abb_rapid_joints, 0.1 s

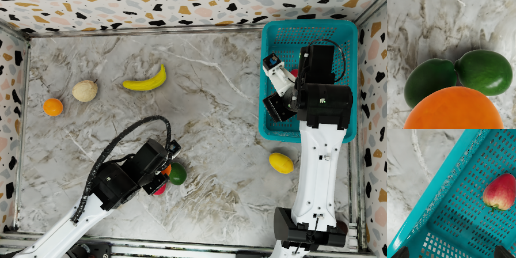R joints -4 136 144 -86 -7 -35, 495 -318 164, 22 10 -97, 53 -85 3, 75. L joints -42 115 97 -66 2 5, 297 28 105, 5 -10 -99, -73 -68 4, 60. Camera 361 -167 854, 7 12 -99, 1 -99 -12
T_ROB_R: MoveAbsJ [-4.1,135.8,143.8,-85.8,-6.8,-35.4], vmax, fine, tool0;
T_ROB_R: g_MoveTo 75.2;
T_ROB_L: MoveAbsJ [-42.1,114.7,96.7,-66.3,2.4,5.0], vmax, fine, tool0;
T_ROB_L: g_MoveTo 60.4;

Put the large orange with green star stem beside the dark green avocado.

T_ROB_R: MoveAbsJ [-7.7,137.6,147.6,-82.1,-5.5,-28.1], vmax, fine, tool0;
T_ROB_R: g_MoveTo 75.6;
T_ROB_L: MoveAbsJ [-42.3,114.7,96.1,-63.4,0.6,2.5], vmax, fine, tool0;
T_ROB_L: g_MoveTo 50.3;
